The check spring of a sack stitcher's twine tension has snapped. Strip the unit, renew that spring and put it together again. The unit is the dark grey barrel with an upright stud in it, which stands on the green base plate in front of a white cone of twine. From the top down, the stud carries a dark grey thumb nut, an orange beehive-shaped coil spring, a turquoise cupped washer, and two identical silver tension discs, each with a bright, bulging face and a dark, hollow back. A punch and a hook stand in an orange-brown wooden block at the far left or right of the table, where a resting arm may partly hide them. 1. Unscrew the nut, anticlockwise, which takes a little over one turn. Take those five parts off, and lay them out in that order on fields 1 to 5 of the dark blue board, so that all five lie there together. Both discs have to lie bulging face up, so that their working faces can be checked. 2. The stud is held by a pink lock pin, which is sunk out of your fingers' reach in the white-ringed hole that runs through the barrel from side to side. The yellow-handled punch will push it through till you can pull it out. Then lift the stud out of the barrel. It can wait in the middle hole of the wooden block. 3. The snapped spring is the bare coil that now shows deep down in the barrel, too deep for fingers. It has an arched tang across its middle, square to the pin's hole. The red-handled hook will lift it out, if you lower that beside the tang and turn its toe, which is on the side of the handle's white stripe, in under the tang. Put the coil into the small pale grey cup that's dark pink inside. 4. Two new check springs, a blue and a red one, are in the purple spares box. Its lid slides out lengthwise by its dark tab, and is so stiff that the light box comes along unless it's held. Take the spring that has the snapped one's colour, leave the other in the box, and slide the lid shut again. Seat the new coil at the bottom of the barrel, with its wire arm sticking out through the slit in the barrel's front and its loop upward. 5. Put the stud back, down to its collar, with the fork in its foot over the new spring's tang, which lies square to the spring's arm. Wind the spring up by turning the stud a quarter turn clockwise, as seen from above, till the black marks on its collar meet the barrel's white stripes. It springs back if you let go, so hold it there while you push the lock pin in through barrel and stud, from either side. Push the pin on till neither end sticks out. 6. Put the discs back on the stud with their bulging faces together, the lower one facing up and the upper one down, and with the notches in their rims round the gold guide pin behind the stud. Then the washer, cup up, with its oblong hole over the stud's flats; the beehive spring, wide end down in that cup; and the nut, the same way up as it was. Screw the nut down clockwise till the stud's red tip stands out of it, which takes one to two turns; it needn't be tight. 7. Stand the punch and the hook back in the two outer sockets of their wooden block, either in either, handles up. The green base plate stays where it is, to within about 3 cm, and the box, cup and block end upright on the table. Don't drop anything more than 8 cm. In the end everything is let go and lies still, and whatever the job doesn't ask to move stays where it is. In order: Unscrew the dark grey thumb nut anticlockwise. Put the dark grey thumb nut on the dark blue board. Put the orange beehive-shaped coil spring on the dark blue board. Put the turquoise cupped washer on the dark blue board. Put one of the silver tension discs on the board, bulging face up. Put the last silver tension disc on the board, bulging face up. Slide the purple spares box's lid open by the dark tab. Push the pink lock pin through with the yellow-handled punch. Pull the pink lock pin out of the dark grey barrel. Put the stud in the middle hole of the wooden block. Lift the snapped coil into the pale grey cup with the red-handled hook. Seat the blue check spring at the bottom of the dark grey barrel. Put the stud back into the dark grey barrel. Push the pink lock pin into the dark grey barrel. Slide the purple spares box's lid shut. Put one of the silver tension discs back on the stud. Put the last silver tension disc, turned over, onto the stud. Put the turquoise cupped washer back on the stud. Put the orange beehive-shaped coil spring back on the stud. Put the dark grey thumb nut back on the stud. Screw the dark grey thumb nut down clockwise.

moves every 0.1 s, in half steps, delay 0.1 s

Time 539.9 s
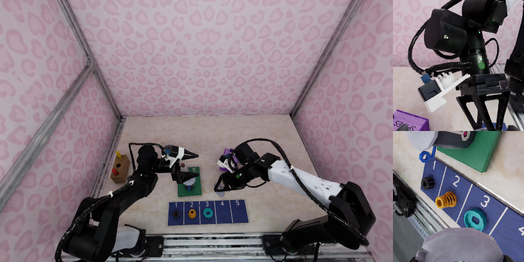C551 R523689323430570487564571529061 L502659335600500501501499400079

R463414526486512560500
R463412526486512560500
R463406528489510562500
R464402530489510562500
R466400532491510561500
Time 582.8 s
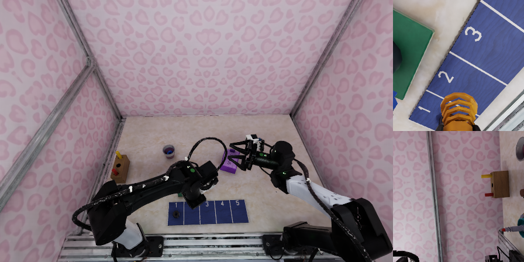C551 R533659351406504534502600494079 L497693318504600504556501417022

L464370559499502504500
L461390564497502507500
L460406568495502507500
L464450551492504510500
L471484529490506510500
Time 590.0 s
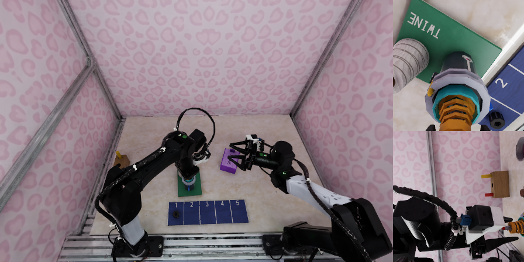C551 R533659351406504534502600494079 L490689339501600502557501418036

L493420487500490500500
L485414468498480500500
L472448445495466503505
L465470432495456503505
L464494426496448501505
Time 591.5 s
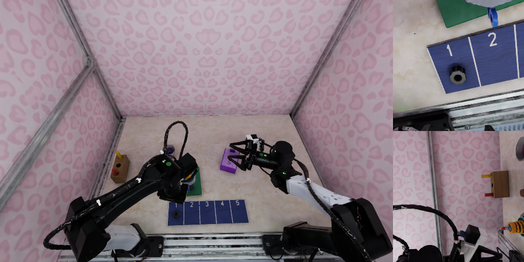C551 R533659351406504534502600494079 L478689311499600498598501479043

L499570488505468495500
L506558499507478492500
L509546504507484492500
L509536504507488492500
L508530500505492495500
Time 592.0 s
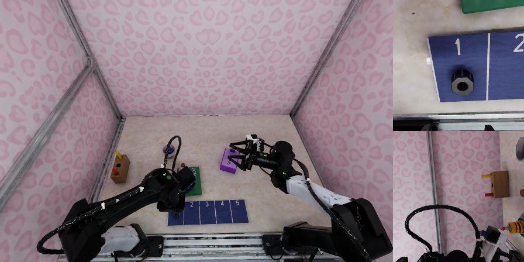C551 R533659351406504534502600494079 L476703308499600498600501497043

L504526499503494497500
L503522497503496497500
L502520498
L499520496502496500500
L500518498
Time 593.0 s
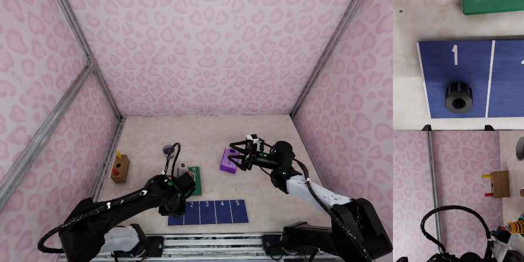C551 R533659351406504534502600494079 L477710307501600500600499501043

L495504497
L495504497
L495504497
L496502499
hold
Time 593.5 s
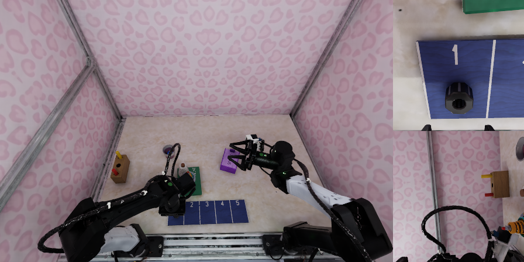C551 R533659351406504534502600494079 L476710307501600500600499501043

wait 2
L503516505
L506530509502500500500
L508534510
L508532509
L508524510505500495500
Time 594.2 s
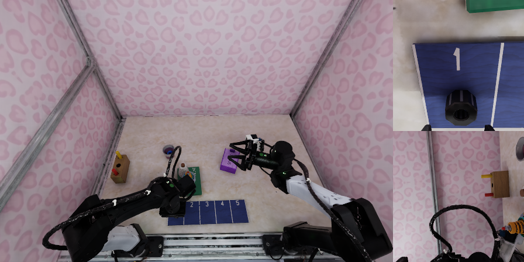C551 R533659351406504534502600494079 L476714306499600499600501501043

L506522509
L506520507
L506514509
L503514505500502500500
L501514504
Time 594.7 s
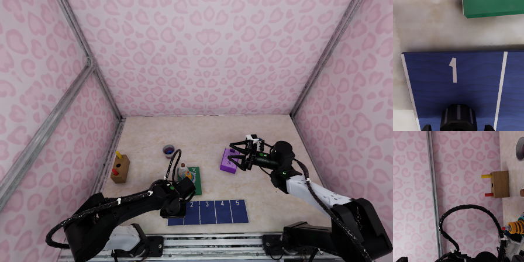C551 R533659351406504534502600494079 L477718307501600500600499501043

L500518500
L498514500
L500508502
L503502505
L503500503
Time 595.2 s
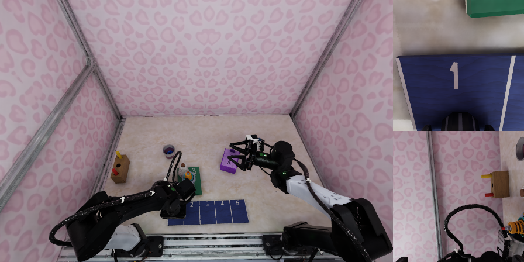C551 R533659351406504534502600494079 L477721307501600500600499501043

hold
hold
hold
hold
hold
hold
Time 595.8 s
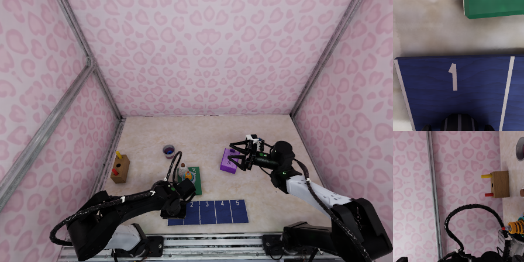C551 R533659351406504534502600494079 L477721307500600500600500500043

hold
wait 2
L502500502500500500495
L502500502500498500495
L502498502500498500490
L503498503500498500490
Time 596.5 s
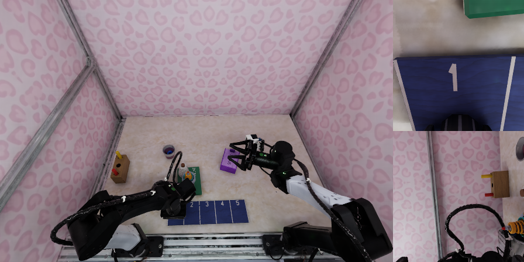C551 R533659351406504534502600494079 L476721306500600499600500500035

L503498503500498500490
L502498502500500500490
L500498500500500500490
L500498500500500500495
L500498500500500500495
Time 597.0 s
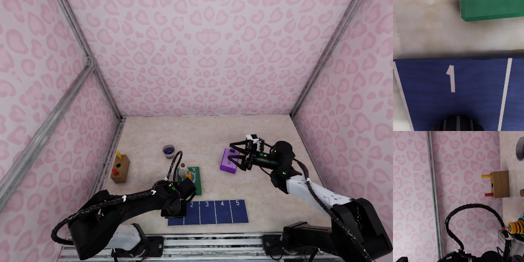C551 R533659351406504534502600494079 L477721307500600499600500500028

L498484498500500502495
L495472495498500502505
L494446501500494502500
L493426504500490500500
L494410510500482500500
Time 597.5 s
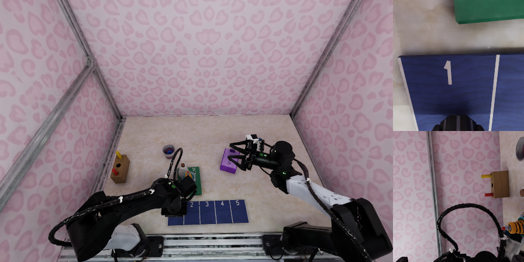C551 R533659351406504534502600494079 L479714308502600501600498500028

L492408510497474503500
L491418514493462506500
L491430516491454508500
L492444518490448508500
L494454522490444508500
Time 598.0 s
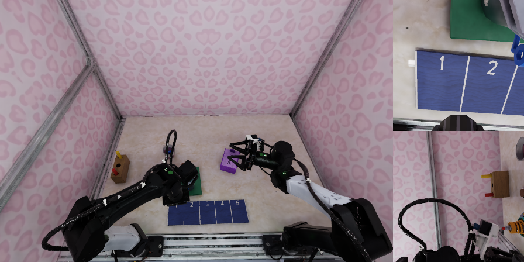C551 R533659351406504534502600494079 L482696315504600503598496521028

L495456524491442506500
L497454525493442506500
L500454527493442506500
L502454526493442506500
L500456527493442506500
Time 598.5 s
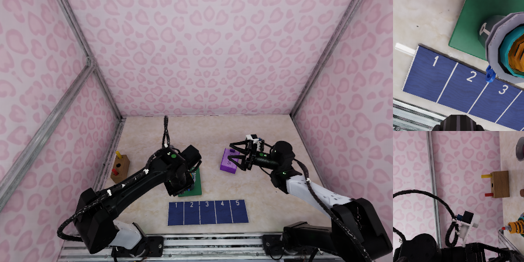C551 R533659351406504534502600494079 L485686323503600503585496552028

L498456527493440506500
L498458527491440506500
L498460527491440506500
L499466525491440506500
L499472525491440506500
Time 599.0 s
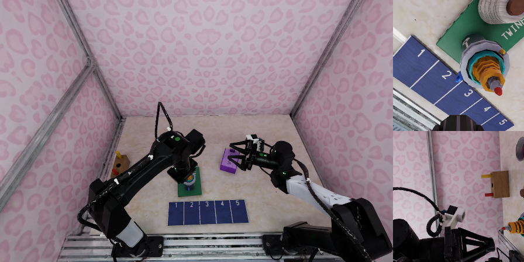C551 R533659351406504534502600494079 L488676332503600503562495578028

L499484525491440506500
L497496525491444506500
L493504514491456506500
L494512510493464506500
L493514506493470504500
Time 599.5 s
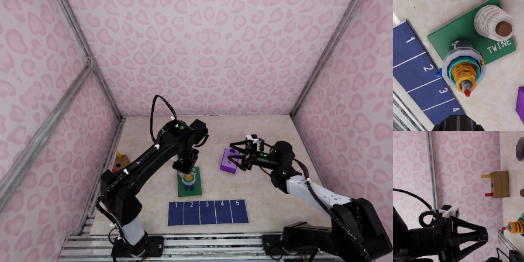C551 R533659351406504534502600494079 L491673338502600502538497592028

L496516509495474503500
L496516511495476503500
L498514509497480503500
L500514508498486502500
L497514507498490500500
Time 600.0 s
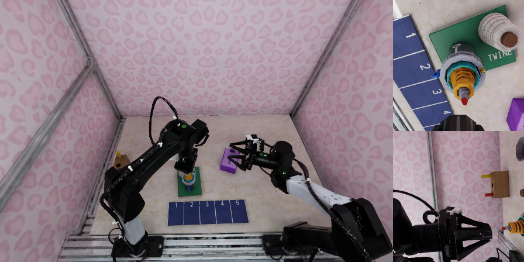C551 R533659351406504534502600494079 L491676339501600500525499597028

L497516505498492500500
L497520503497494503500
L494520499497496503500
L493520497495496503500
L493518495495496503500
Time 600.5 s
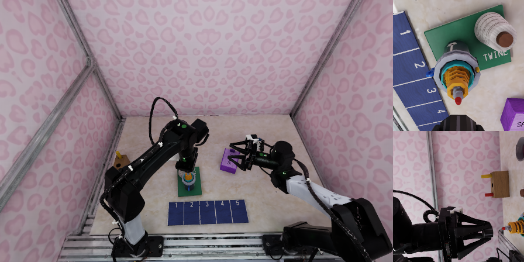C551 R533659351406504534502600494079 L491676340502600502523498597028

L493514495495496503500
L493514495495498503500
L493514495495498503500
L493514495495498503500
L495510497
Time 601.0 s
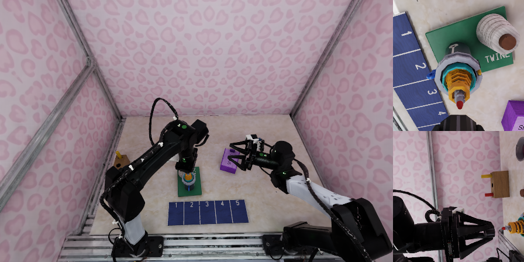C551 R533659351406504534502600494079 L490677340501600501523499597028

L498506498
hold
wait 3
L504504499
L506510499
L508512498
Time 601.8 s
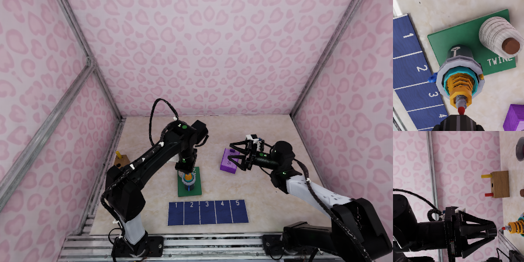C551 R533659351406504534502600494079 L490679340500600499522501598028

L506514499
L506512499
L506508499
L508502498
L508496500
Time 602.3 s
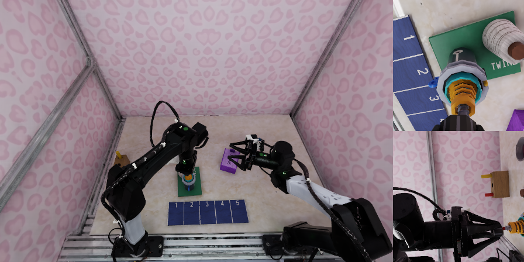C551 R533659351406504534502600494079 L490681340499600498522502598028

L506496499
L506496499
L505496497
L505496497
L502496500
L502496498
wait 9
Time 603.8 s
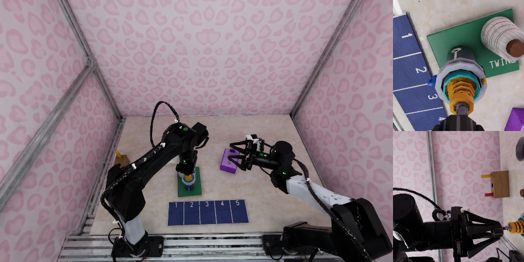C551 R533659351406504534502600494079 L490681340500600499522501598028

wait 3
L500506502
L501510504
L501514504
L501516504
L503512503
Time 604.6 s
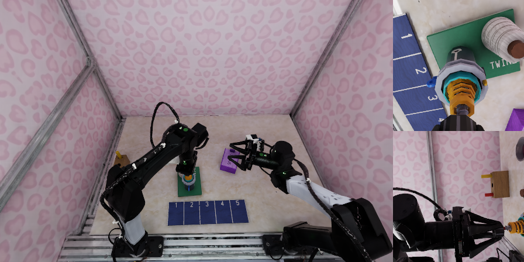C551 R533659351406504534502600494079 L490682340500600499521501598028

L501506504
hold
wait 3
L500504502
L500508502
L500512502
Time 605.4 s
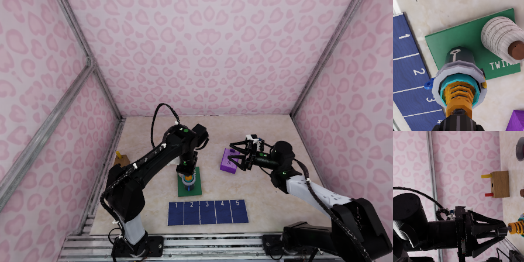C551 R533659351406504534502600494079 L491684340500600499521501598028

L500514502
L500512502
L500512500
L500508500
L498504500
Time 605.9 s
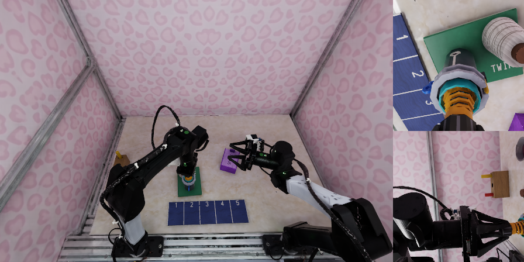C551 R533659351406504534502600494079 L491686340501600500521500598028

L498504500
L498504500
L498504500
L498504500
L498504500
L500504500
L500504500
L500504500
L500504500
L500504500
L500504500
L500504500500546502500
L500504500500592502500
L498504500501630504500
L500504500501650504500
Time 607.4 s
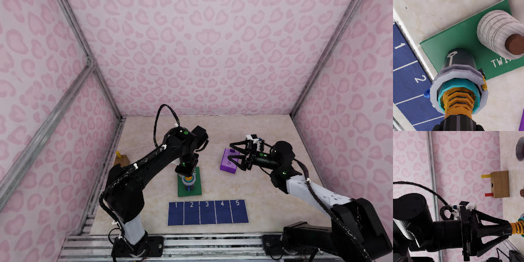C551 R533659351406504534502600494079 L491686340501600500550500587028

L500504500501660504500
L500504500501666504500
L500504500501668504500
L500504502501670504500
L500504502501670504500
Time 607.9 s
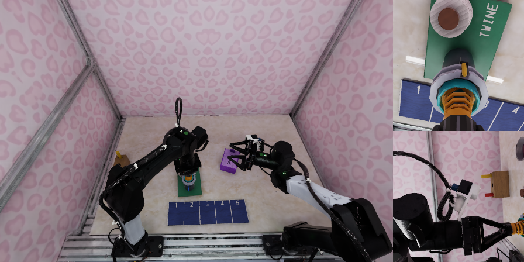C551 R533659351406504534502600494079 L491686340500600499600500509028

L500504502501670504500
L500504502500670502500
L500504502500670502500
L500504502500670502500
L502504502500670502500
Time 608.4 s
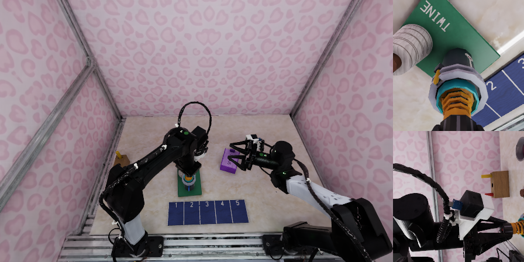C551 R533659351406504534502600494079 L491686339499600500561500420028

L502504502500670502500
L502504502500670502500
L502504502500670502500
L502504502500670502500
L502504502500670502500
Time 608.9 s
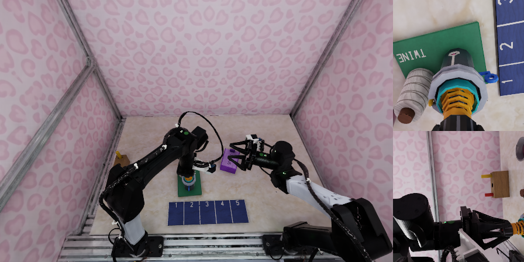C551 R533659351406504534502600494079 L490686339499600501465500406028

L502504502500670502500
L502506502500624502500
L502506502500578500500
L502506500498542500500
L502504500498522500500
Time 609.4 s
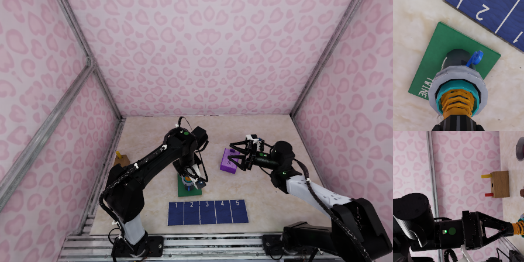C551 R533659351406504534502600494079 L490687340500600501414500450028

L502504498498512500518
L502504500498508500518
L502504500498504500512
hold
hold
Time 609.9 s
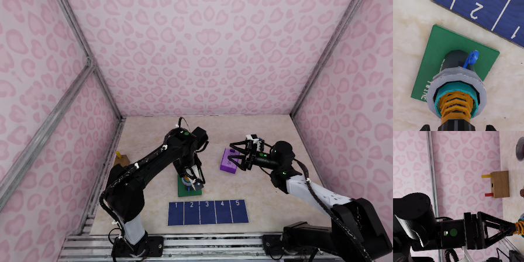C551 R533659351406504534502600494079 L490687340499600500411500454045

hold
L500496502
L498496502
L498496502500454498500
L500496502500410498500
L502496500500372498500
L502496500500352498500
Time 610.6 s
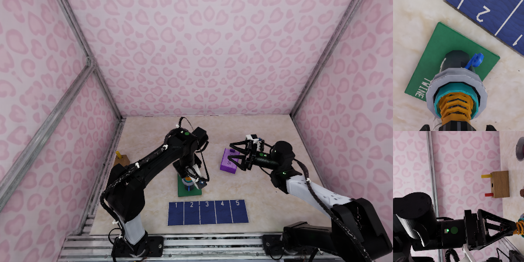C551 R533659351406504534502600494079 L490688339499600500422499437045

L502496500500342498500
L502496502500336498500
L502496500500334498500
L500496502502332498500
L502496502502332498500
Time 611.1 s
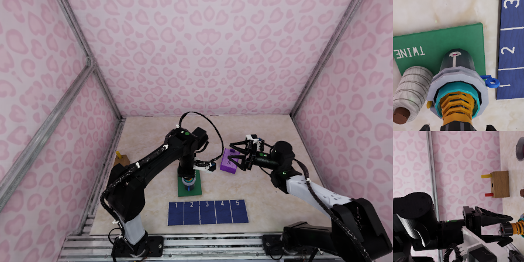C551 R533659351406504534502600494079 L490688339498600500503500400045

L502496502502332498500
L502496502501332496500
L500496502501332496500
L500496502502332498500
L500496502502332498500
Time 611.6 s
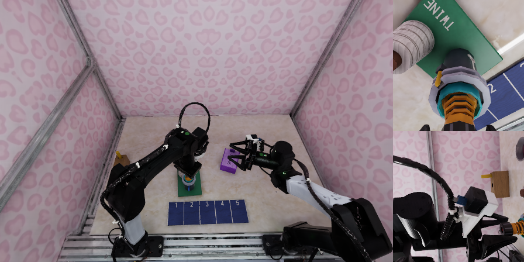C551 R533659351406504534502600494079 L491688340499600499590501455045

L500496502502332498500
L500496502502332498500
L500496502502332498500
L499496504502330500500
L499496504502330500500
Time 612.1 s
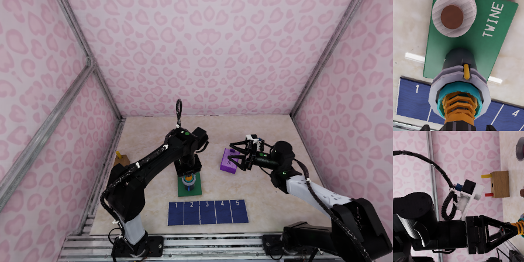C551 R533659351406504534502600494079 L491688340500600498587501550045

L499496504502332500500
L499496504504376499500
L499494504504422499500
L499496504504458499495
L497496505504476499495
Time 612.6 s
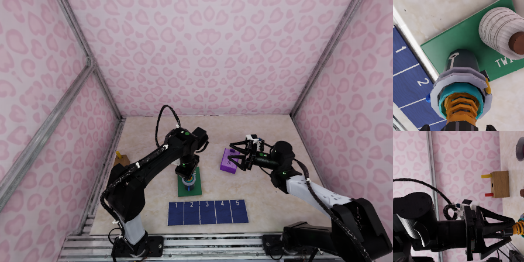C551 R533659351406504534502600494079 L491688340500600498539502592045

L497496505504486499490
L497496503502490502490
L496496501502494502490
L496496501502498502490
L496496501502500502490
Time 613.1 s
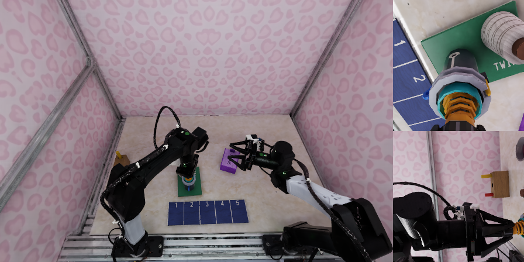C551 R533659351406504534502600494079 L491688340501600498531501595029

L496496501502502502490
L496496501502502502495
L496496501502502502495
L496496501502544502495
L498496500502586502505
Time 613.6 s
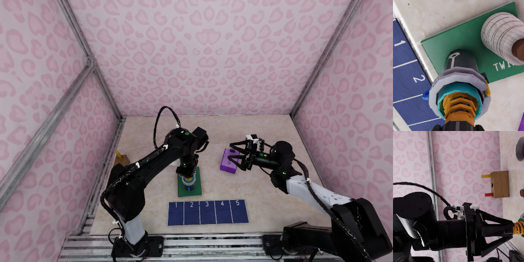C551 R533659351406504534502600494079 L491688340500600499533501594028

L498496500502622502500
L498496500502640502500
L498498500502650502500
L498498500502654502500
L498498500502658502500
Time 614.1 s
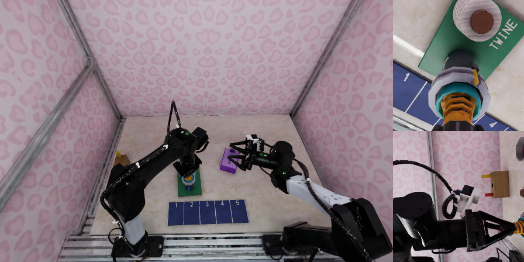C551 R533659351406504534502600494079 L491688340500600499590501544028

L500498502502658500500
L500498502502658500500
L502498502502658500500
L502498502502660500500
L502498502500660500500
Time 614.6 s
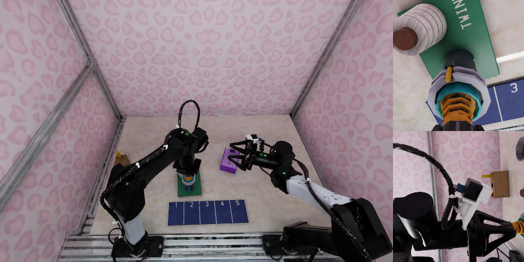C551 R533659351406504534502600494079 L491688340498600499593501463028

L504498501500660498500
L506496499500660498500
L506498499500658498500
L506498499500658498500
L506498499498658498500
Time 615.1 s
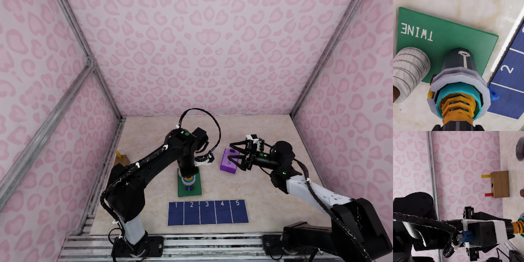C551 R533659351406504534502600494079 L490688340498600500526501403028

L506498499498660498500
L508498498497660497500
L508498498497660497500
L508498498497616497500
L507500496497574497500
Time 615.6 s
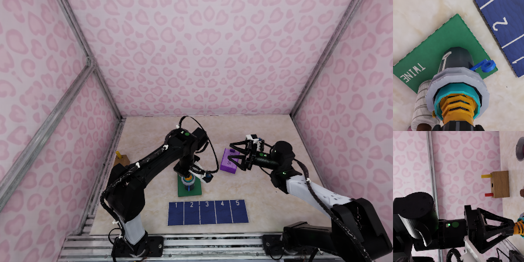C551 R533659351406504534502600494079 L489688340497600501440499420028

L507498496499540496500
L507498496499522496500
L505498497497514497500
L505498497497508495500
L505498497497506495500
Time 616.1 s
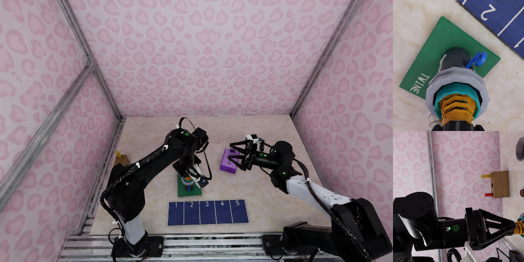C551 R533659351406504534502600494079 L489688340497600501423499436028

L507498494
L507498494
L505498495
L503498497
L503498497
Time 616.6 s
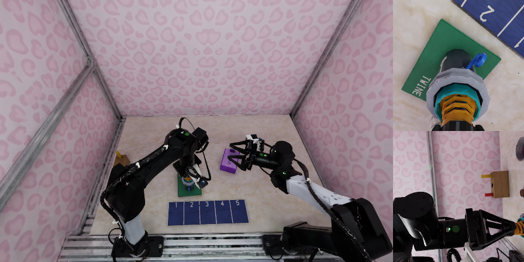C551 R533659351406504534502600494079 L490688340499600501421499438028

hold
L502498498500498498522
L502498498500498498522
L500500500500498500514
L497504503
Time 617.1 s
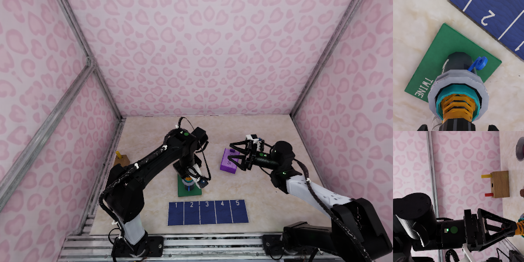C551 R533659351406504534502600494079 L491687339501600500421501438049

L497506503
L497506503
L494486499499498506500
L491466496497498507500
L494448499
L499440504501500504500
